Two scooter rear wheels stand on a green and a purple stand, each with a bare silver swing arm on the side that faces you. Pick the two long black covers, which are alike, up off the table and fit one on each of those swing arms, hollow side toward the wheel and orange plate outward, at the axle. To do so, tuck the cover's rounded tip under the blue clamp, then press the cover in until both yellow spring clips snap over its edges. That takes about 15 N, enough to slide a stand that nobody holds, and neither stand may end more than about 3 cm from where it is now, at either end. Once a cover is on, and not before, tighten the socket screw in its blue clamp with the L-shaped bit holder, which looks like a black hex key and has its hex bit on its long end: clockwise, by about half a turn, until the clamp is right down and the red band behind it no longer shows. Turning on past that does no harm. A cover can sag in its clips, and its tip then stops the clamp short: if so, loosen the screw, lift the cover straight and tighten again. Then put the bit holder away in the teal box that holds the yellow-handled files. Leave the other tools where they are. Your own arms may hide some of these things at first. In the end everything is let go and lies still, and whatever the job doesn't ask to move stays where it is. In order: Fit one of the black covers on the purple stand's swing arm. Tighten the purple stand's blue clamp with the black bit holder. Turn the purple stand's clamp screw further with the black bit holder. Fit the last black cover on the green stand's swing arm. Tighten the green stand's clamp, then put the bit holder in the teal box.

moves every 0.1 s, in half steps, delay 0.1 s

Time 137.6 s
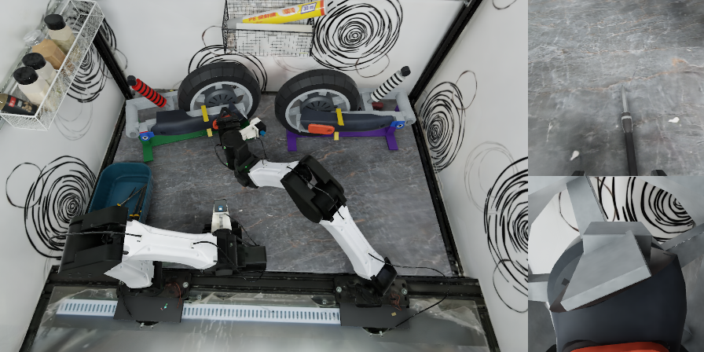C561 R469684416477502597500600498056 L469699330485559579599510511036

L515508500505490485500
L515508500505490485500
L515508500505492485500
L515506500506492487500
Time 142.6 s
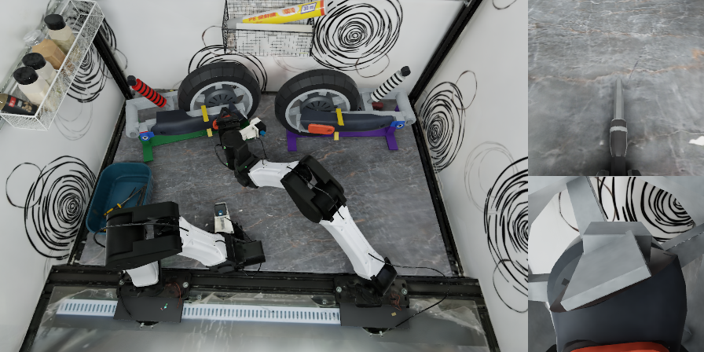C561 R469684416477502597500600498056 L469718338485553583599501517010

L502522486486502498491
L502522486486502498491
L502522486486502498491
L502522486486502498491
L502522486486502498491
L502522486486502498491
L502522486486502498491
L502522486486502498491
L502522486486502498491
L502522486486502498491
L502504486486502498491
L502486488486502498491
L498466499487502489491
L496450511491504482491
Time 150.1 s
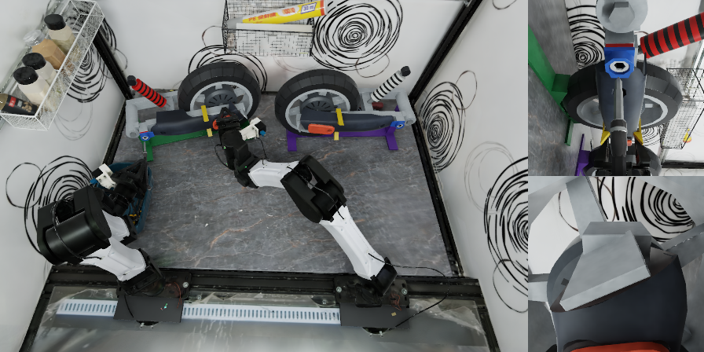C561 R469684416477502597500600498056 L411684372532503595503400502009

L499500516498494499491
L494502511499494497491
L494504506499494497491
L495504503499494497491
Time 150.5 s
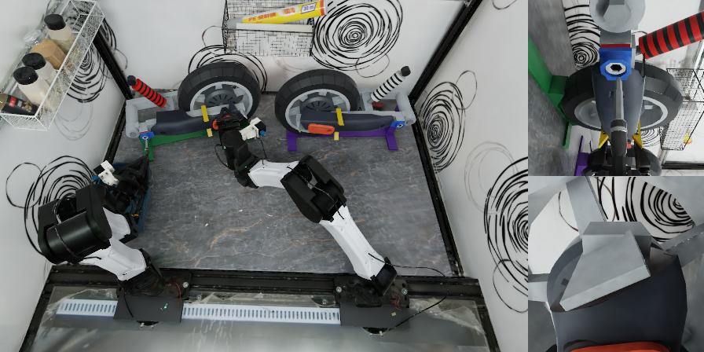C561 R469684416477502597500600498056 L412683374532503595503400502009

L495504503
L496504501
L496504501
L497504501
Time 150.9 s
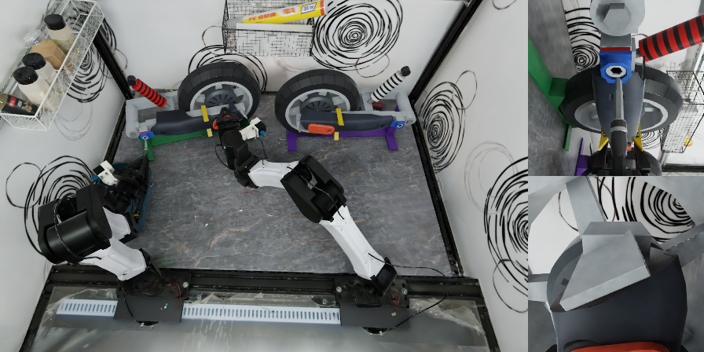C561 R469684416477502597500600498056 L412683374531503595503400502009

hold
hold
hold
hold
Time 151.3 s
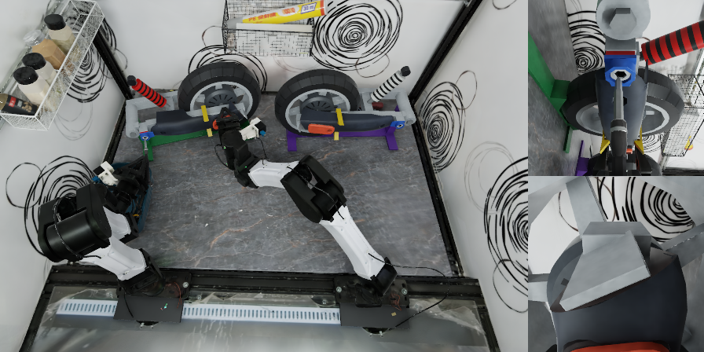C561 R469684416477502597500600498056 L412684375530503595502400503009

hold
hold
hold
hold
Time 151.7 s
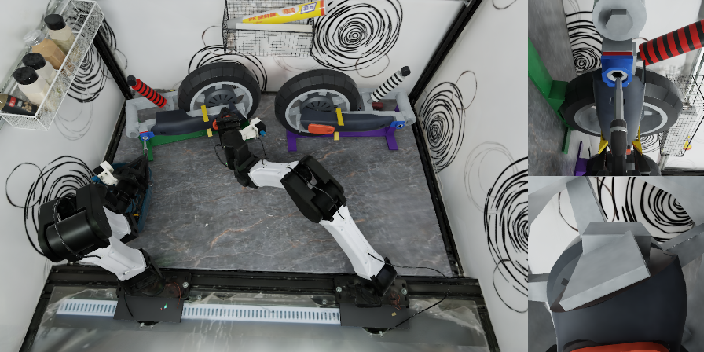C561 R469684416477502597500600498056 L412684375529503596502400502009

hold
L502502501
L501502504
L500502506
L498500508
L495496509
L495492509
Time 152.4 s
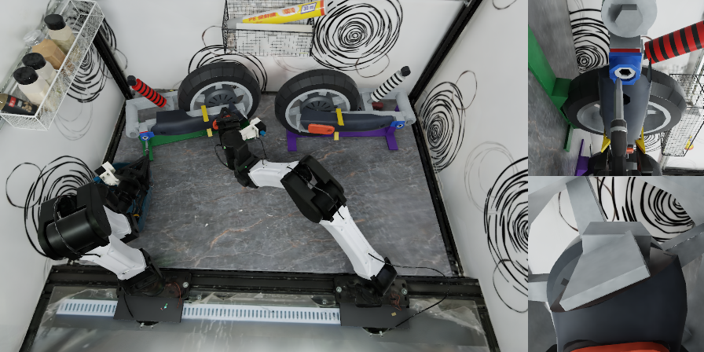C561 R469684416477502597500600498056 L412685375530504595501400504009

L495492509
L495492509
L496492507
L496490507
L496490507
L496492505
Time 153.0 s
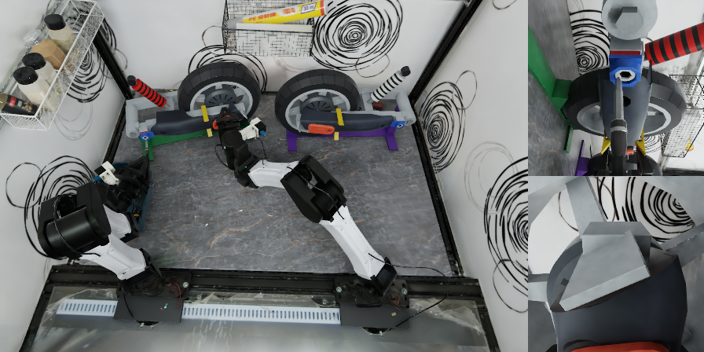C561 R469684416477502597500600498056 L412685376530504595501400503009

L499496502
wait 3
L499500502499502504491
L499500504498502508491
L498500506496502511491
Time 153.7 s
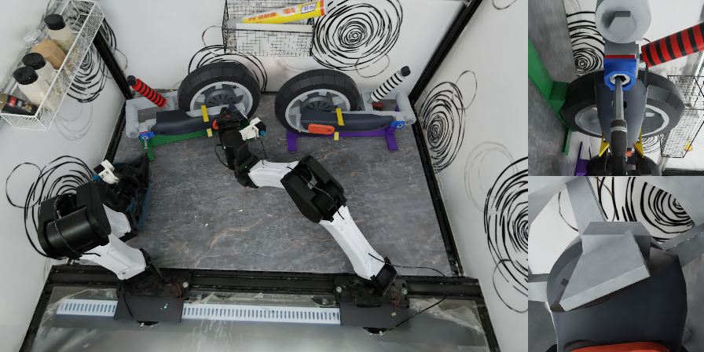C561 R469684416477502597500600498056 L411684376530503595502400503009

L498500506496500513491
L499502504494500517491
L497504503494500519491
L497504503494500519491
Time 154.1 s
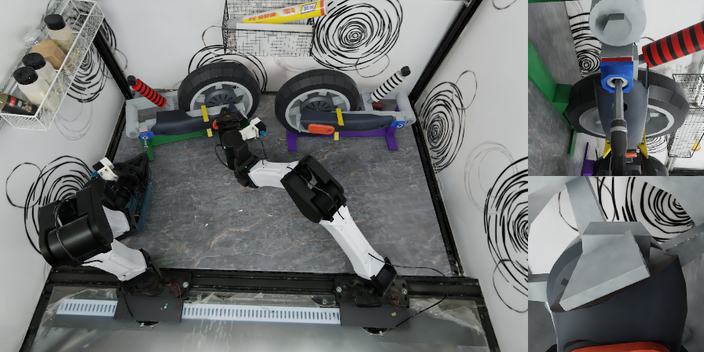C561 R469684416477502597500600498056 L411683377530506595507400504009

L499504504495500522491
L499504504495500522491
L499504504496500520491
L497504501495500515491
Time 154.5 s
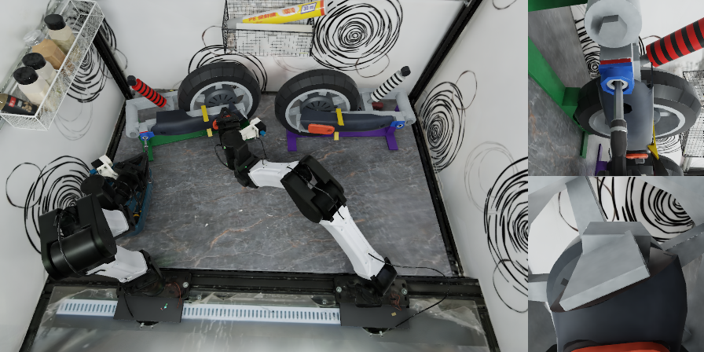C561 R469684416477502597500600498056 L411683377529511595515401506009

L497504501497500510491
L497504501498500508491
hold
hold
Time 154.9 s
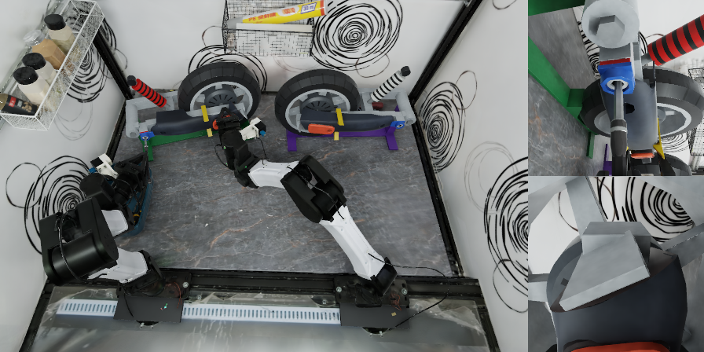C561 R469684416477502597500600498056 L411684377529512595520402507009

hold
hold
hold
hold
